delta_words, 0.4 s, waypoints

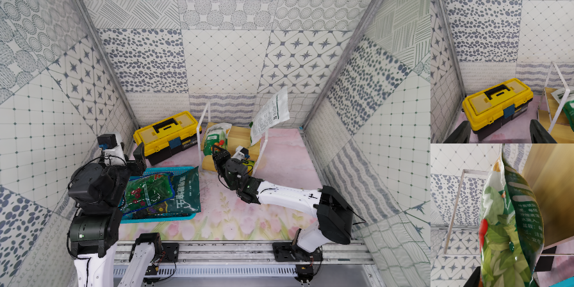R 11 603 457, -40 10 91, 15 99 -4, 32. L -252 428 336, 0 8 100, 100 -1 0, 60. Camera 878, 1 77 63, 100 -2 0

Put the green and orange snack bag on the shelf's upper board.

R right 10 up 8 away 38 cw 6 tipleft 5 close 32 L right 0 tipaway 0 open 1
